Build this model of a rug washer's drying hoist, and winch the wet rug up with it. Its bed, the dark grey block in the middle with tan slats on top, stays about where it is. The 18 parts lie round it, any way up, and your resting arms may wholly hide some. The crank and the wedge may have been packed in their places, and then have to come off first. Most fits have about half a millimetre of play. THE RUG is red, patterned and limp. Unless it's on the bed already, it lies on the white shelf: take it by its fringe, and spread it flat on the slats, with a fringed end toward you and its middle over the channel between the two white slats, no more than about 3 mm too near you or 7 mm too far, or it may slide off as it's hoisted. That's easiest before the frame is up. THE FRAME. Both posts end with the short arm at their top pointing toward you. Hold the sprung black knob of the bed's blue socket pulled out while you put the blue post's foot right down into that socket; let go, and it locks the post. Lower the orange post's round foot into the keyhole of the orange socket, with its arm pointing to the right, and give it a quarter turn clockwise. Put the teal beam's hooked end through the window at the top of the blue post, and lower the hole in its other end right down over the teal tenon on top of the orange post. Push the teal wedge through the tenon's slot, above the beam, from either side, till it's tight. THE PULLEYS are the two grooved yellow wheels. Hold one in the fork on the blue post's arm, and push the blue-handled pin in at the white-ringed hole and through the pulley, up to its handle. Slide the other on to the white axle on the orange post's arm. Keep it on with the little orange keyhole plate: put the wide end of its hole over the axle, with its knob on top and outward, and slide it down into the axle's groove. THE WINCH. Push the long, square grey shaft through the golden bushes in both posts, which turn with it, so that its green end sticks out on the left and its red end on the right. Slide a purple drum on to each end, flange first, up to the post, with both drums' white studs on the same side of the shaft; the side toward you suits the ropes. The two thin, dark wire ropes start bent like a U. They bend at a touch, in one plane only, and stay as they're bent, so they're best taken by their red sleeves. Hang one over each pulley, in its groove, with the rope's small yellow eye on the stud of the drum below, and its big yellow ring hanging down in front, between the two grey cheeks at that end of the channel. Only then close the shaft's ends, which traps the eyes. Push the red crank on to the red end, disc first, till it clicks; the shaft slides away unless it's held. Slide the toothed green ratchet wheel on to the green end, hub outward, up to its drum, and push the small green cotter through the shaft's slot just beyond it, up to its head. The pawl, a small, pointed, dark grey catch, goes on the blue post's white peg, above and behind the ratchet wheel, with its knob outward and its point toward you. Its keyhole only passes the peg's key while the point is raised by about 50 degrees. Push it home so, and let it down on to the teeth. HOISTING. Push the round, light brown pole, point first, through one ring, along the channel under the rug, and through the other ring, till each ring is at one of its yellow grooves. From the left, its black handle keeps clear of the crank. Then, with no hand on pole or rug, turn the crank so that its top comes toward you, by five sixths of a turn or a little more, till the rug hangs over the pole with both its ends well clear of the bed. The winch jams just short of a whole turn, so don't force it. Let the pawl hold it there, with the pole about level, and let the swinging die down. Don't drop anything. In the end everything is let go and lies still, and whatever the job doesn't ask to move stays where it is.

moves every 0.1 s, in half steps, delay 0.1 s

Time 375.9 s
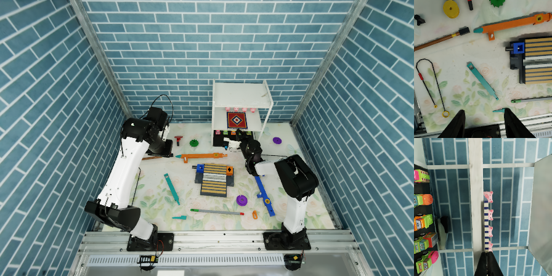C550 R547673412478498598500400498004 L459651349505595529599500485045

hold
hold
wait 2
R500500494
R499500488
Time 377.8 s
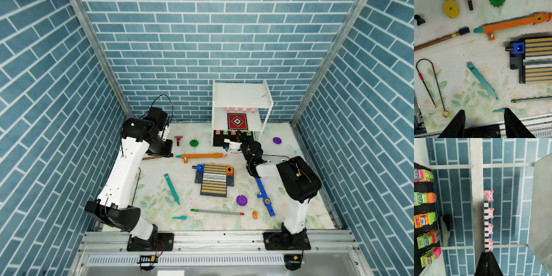C550 R548673410479500598500400500003 L459651349505595529599500485045

R498500500502500500514
R500500500502500500511
R500498500502500500507
R502496502
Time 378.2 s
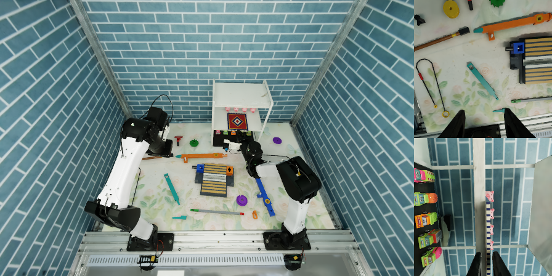C550 R547673409478500598499400500014 L459651349505595529599500485045

R502496502
R502496502
R501498508
R501500514
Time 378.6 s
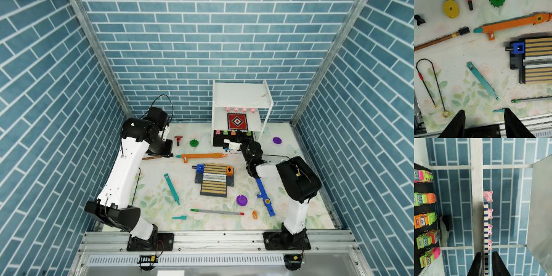C550 R547673409478499598499400499014 L459651349505595529599500485045

R499502518
R497500520
R497500518
R497500514
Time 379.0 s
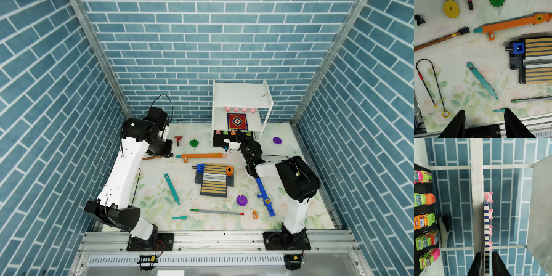C550 R547673410478499598499400498014 L459651349505595529599500485045

R499502512
R499502512
R499502512498500500487
R501502510498500500487
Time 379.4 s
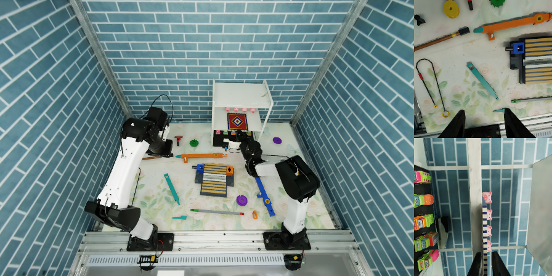C550 R547672411478498598499400498009 L459651349505595529599500485045

R502504506
R502502504
R502502504
R502502502
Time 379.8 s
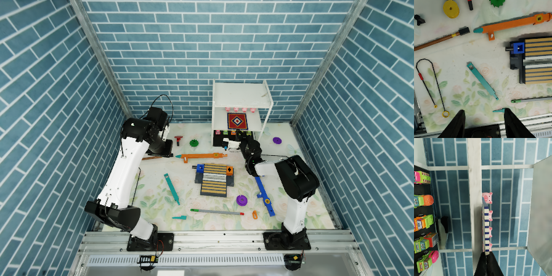C550 R546673412478499598499400498004 L459651349505595529599500485045

hold
hold
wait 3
R501494484488500501498
R500486468474500502498
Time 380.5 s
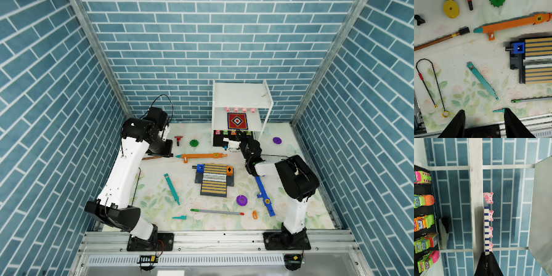C550 R546673412478499598499400499003 L459651349505595529599500485045

R499476454462500501498
R498468446454500501498
R497458450450500501498
R491452458446498500498
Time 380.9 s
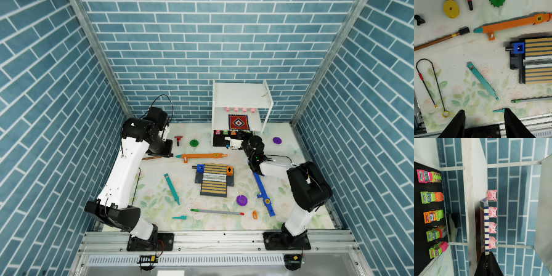C550 R548669407479515597500401516003 L459651349505595529599500485045

R493446462444498500498
R493448460444498500498
R495450456446498500498
R497450456450496499497
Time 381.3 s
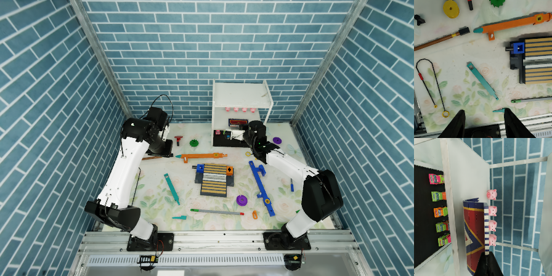C550 R547658406480537591502408538004 L459651349505595529599500485045

R497444460456496501497
R496442468462496501497
R488462473466496500497
R486478471470498500497
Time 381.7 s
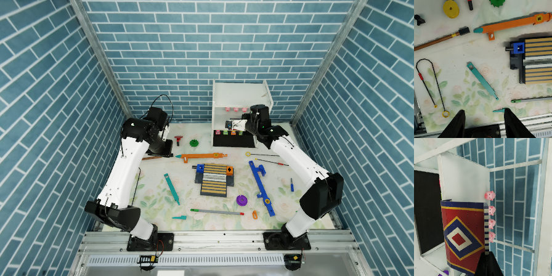C550 R546645404478552583502415553004 L459651349505595529599500485045

R467510460476500500497
R449528451484500501497
R432540446492500503497
R427546451498502502497
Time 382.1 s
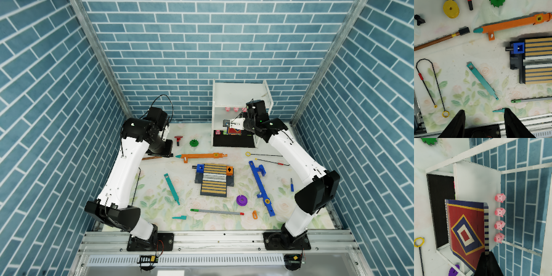C550 R542647400479562575501423564004 L459651349505595529599500485045

R448530465504506504497
R452508473513510507497
R449498479517510509497
R453492481517510509497
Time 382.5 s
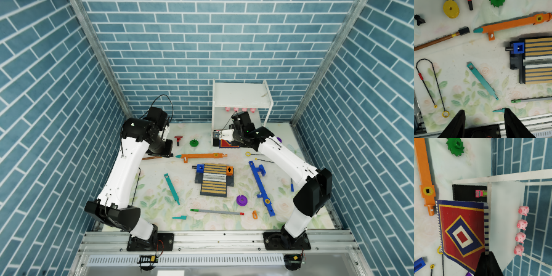C550 R532659392480568571498428569004 L459651349505595529599500485045

R446498478517508509497
R444506478517510509497
R452508479515508509497
R450518475513508509497
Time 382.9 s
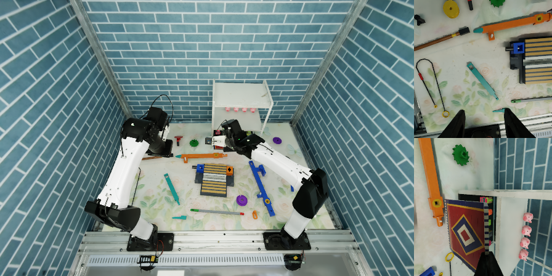C550 R524663387481566572499426567004 L459651349505595529599500485045

R450524475513510509497
R463516484511510507497
R471520480511508507497
R481522479511508507497
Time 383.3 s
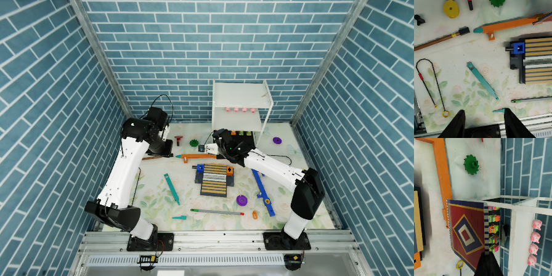C550 R517670382481566573500426567004 L459651349505595529599500485045

R488526471513506507497
R487522463513504507497
R487502459515504509497
R489478457517506513497
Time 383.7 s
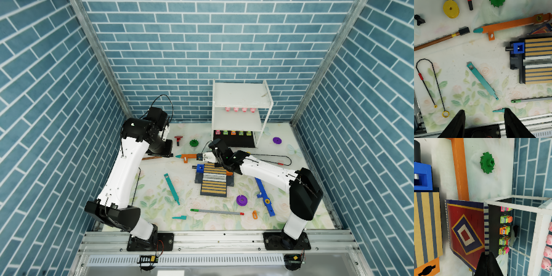C550 R516682377484568571499428569004 L459651349505595529599500485045

R489474455519506515497
R493488448517506513497
R495502448517506511497
R495510448517506511497
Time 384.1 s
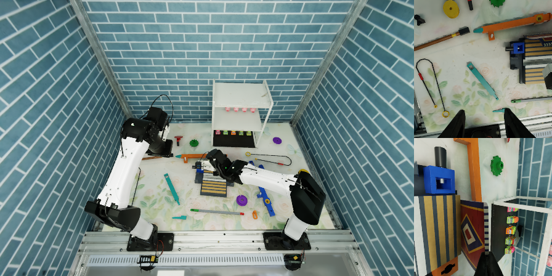C550 R515686369483566573499426567004 L459651349505595529599500485045

R495514448517506511497
R494514446517506511497
R494514446517504511497
R494514446517504511497
